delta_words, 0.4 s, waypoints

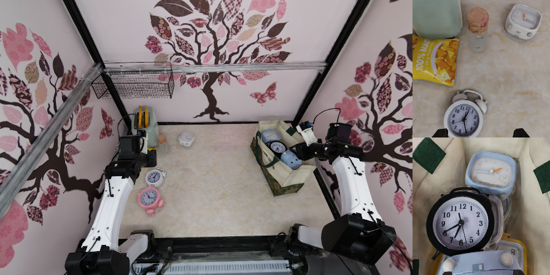R 394 624 460, -26 71 65, 94 1 35, 45. L -255 641 432, 0 72 70, 100 -1 1, 48. Camera 891, 0 77 64, 100 1 0

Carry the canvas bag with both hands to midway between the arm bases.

R right 30 up 43 near 10 tipnear 3 cw 12 close 1 L right 154 down 28 away 49 tipaway 2 cw 19 tipright 10 close 1
